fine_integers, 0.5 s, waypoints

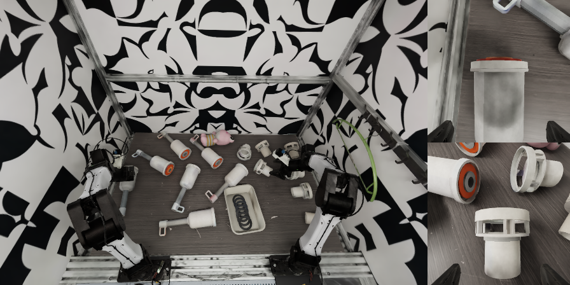R 428 -304 88, 35 67 -65, 88 -47 -2, 76. L 383 467 102, 48 2 -88, 6 -100 2, 87. Camera -91 66 900, 65 -5 -76, -3 -100 4
42834,-30425,8761,-21592,-12873,-9768,7616,38283,46731,10194,-30438,-1000,-7700,8740

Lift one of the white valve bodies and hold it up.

43382,-29853,5282,-21751,-12759,-9679,7616,39352,46882,6540,-30414,-993,-7649,8740
